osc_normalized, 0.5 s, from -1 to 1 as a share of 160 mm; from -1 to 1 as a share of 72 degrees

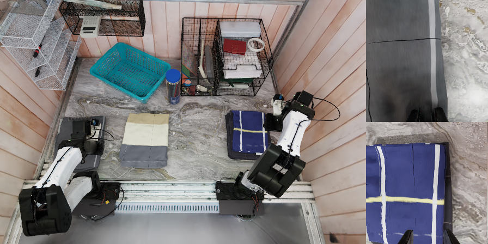R 250 -431 138, 33 3 -94, -7 -100 -6, 32. L 193 330 23, 37 8 -93, -6 -99 -11, 11. Camera -169 -47 950, 47 -1 -88, 0 -100 2

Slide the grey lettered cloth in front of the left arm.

[0.000, 0.000, 0.000, 0.000, 0.000, 0.000, 0.26, -0.002, 0.001, 0.000, -0.001, -0.003, -0.003, 1.00]
